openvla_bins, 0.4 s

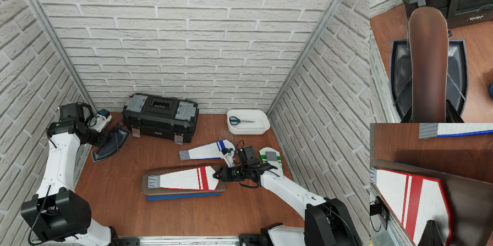R 143 246 793, -72 31 62, 69 24 68, 0. L -355 66 756, 10 17 98, 93 34 -15, 27. Camera 864, 2 -63 -78

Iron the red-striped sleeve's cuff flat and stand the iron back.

128 128 128 128 128 128 0 192 144 119 126 172 181 0
